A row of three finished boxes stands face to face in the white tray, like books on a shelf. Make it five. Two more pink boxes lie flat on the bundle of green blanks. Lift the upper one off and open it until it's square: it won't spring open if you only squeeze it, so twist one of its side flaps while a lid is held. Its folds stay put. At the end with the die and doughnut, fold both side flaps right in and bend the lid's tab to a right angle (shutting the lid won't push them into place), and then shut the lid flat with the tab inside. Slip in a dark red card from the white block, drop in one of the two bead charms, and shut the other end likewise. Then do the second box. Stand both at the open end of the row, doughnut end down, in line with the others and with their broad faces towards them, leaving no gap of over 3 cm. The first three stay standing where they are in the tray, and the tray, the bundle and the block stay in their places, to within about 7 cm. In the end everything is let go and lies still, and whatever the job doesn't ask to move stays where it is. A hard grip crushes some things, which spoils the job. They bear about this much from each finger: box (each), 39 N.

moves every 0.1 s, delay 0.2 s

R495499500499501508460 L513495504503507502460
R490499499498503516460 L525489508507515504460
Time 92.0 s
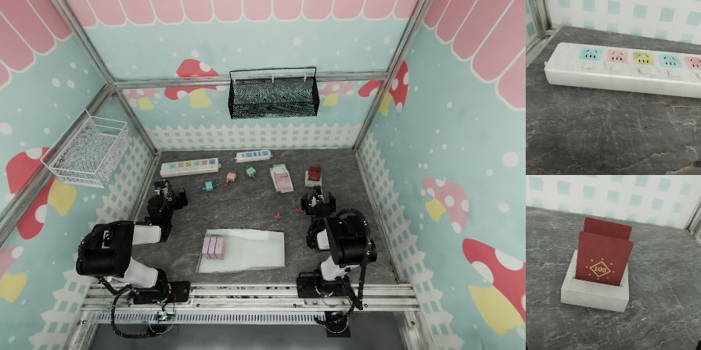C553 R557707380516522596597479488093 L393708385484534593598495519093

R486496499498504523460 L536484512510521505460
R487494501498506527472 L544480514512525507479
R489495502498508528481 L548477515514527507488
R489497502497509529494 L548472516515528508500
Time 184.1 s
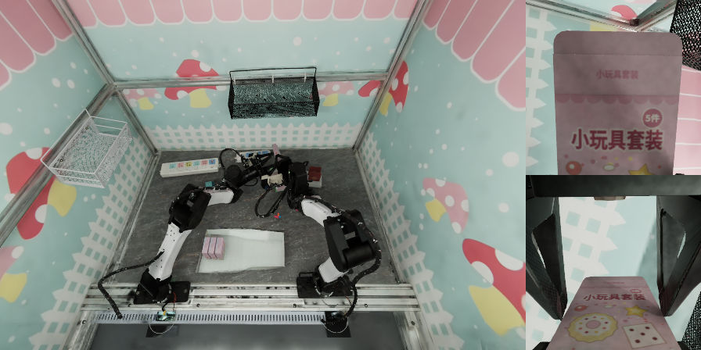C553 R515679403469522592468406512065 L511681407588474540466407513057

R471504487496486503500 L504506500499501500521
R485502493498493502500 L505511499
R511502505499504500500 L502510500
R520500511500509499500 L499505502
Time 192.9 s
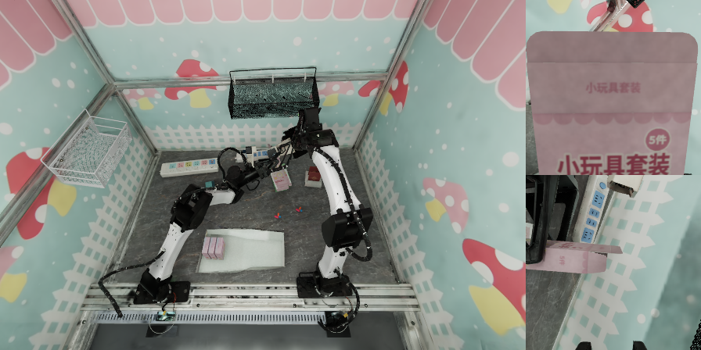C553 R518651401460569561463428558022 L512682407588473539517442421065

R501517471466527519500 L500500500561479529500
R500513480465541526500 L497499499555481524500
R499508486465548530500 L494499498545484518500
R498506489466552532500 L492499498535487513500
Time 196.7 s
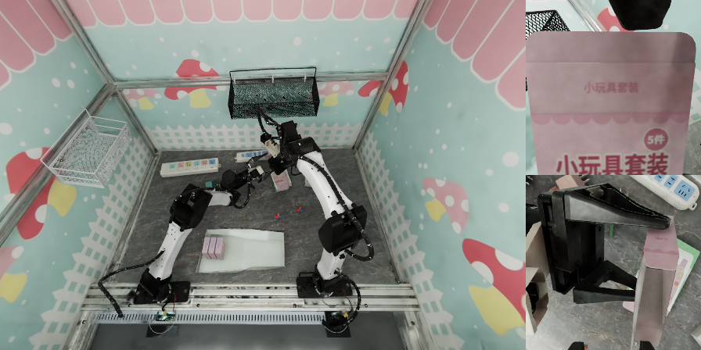C553 R507667387467583544574494567030 L507680405586465538552562441065

R504489510508504500500
R503488509508503500500
R502490509508503500500
R501493510507502500500
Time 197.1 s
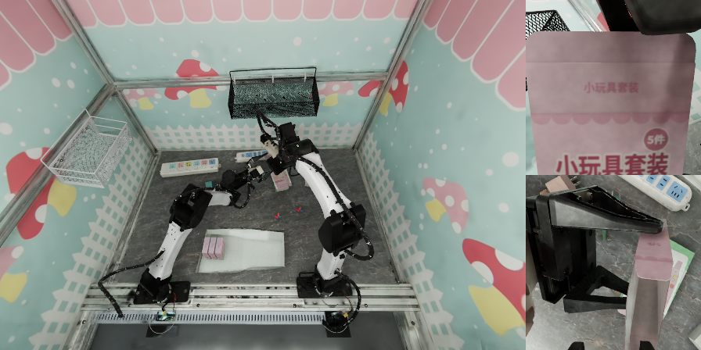C553 R507669389469583547576492565030 L507680405586465538552562441065

R501493509506502499500
R502491508506502499500
R503491508506502499500
R503491508506502499500
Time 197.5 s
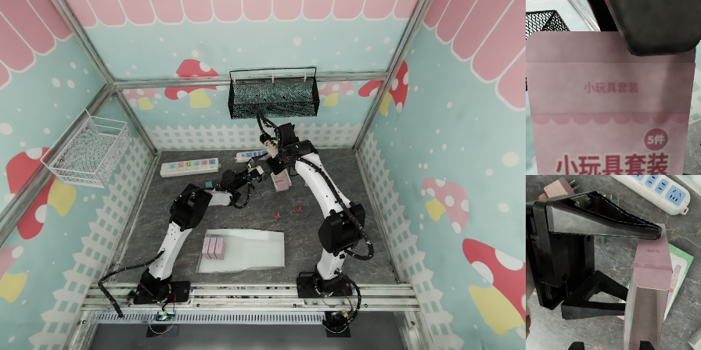C553 R507670390469582548576492564030 L507680405586465538552562441065

R503491507506502499500
R504491507505502499500
R503492505504502499500
R502493503503501500500
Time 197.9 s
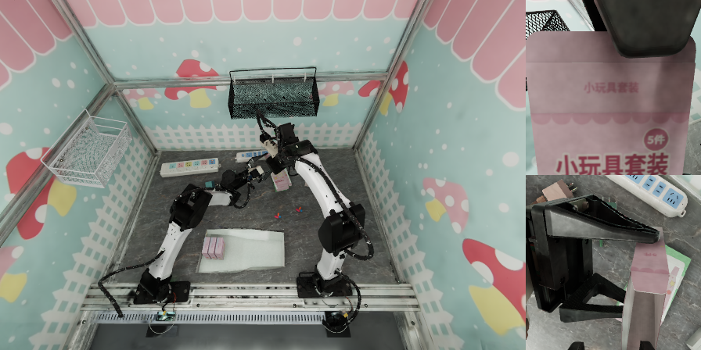C553 R507669391469581550577490564030 L507680405586465538552562441065

R501494502503501500500
R501494501
R501495500
R500496499
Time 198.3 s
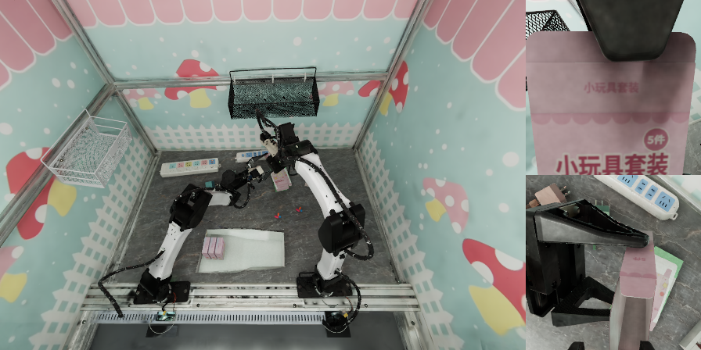C553 R507669392471580552577488563030 L507680405586465538552562441065

R500497498
R500497498
R500497499
hold
hold
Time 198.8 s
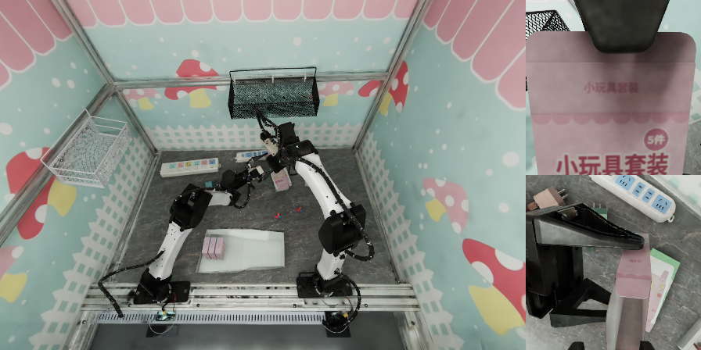C553 R507668392471580553577487562030 L507680405586465538552562441065

hold
hold
R500501500499500500475
R500501500499500500475
R500501500499500500488
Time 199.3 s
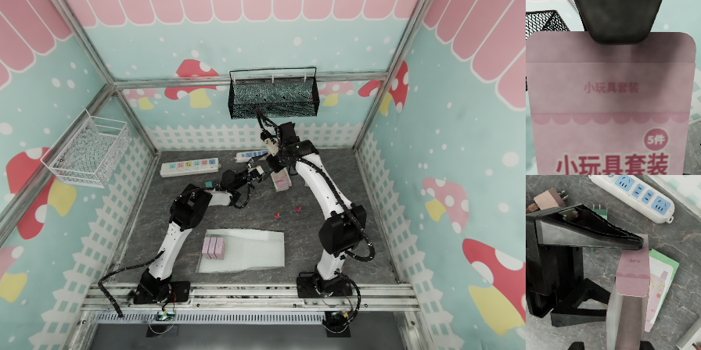C553 R507667392470579553577487562024 L507680405586465538552562441065

R500501500
hold
hold
R498501499496496504500
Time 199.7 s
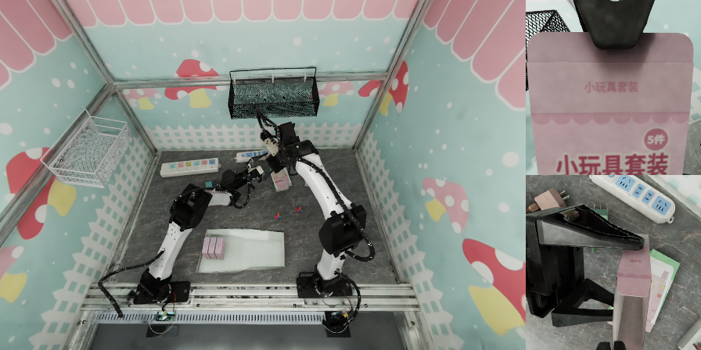C553 R507667392470579553577487562002 L507680405586465538552562441065

R497501497492491508500
R494503496489487511500
R492505496487485513500 L501503501
R490507496486484514500 L501503501
R488508495486482514500 L501503500
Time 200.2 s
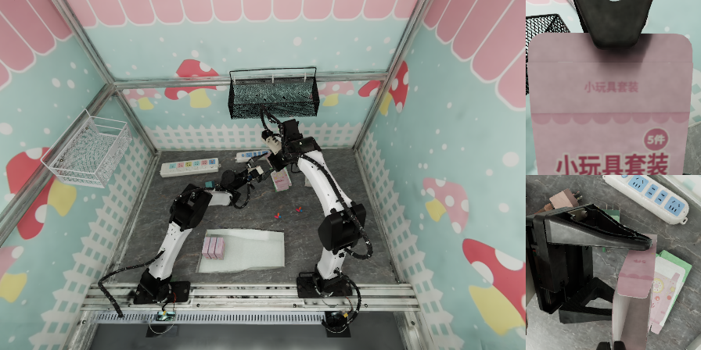C553 R507667392462580546574496567002 L507680405585464537552562441065

R487509494485482515500 L502502500
R487510493484481516500 L502501499
R487511492484481516500 L502501499
R486512491483480517500 L503499498
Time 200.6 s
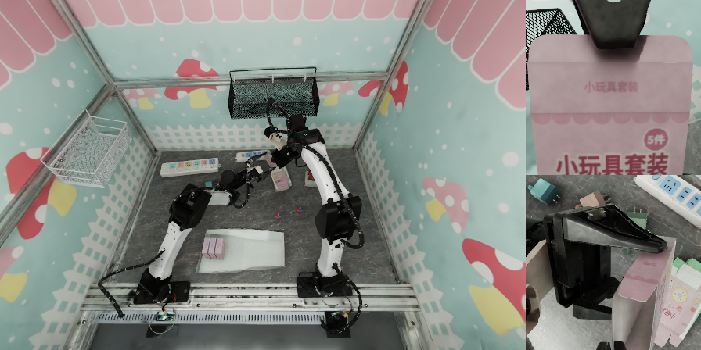C553 R507667393449579533565512575002 L506680406585465539552562441065

R487510490487484513500 L503498497
R488509489490488510500 L503497496
R491507490494493506500 L503496495502501499500
R494505492495495505500 L503496495
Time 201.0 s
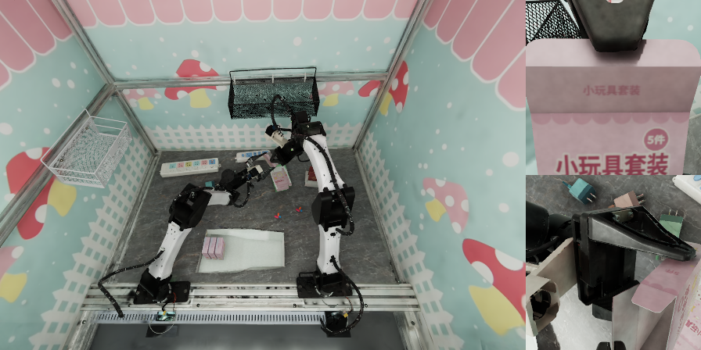C553 R505669394436575515552528581002 L506681407585466540552561441065

R495506494496496504522 L502498497
R496505495496496504522 L501499498
R496506495496497503513
R498507496496498501500 L497501503
